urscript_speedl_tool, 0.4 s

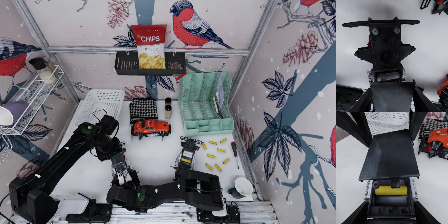R -196 794 266, -44 46 77, 88 4 48, 62. L -237 736 339, 12 99 10, 88 -15 45, 54. Camera 903, 2 77 64, 100 -3 0

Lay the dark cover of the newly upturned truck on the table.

speedl(in_tool([0.028, -0.014, -0.008, 0.05, 0.04, 0.06]), a=5) # right
rq_move(0) # right
speedl(in_tool([0.066, -0.260, 0.070, 0.18, -0.03, 0.48]), a=5) # left
rq_move(217) # left
